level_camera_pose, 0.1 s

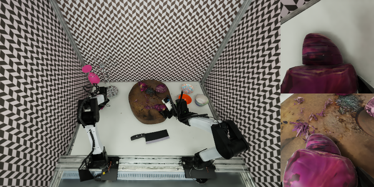R 165 779 463, -57 59 58, 72 1 69, 83. L -378 862 567, -46 83 31, 57 1 82, 83. Camera 882, -2 78 62, 100 2 0
R541695366443559558572501569083 L405716392454583531557501582083

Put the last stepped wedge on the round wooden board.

R541695366443559558572501569073 L408707392454584531558502581073
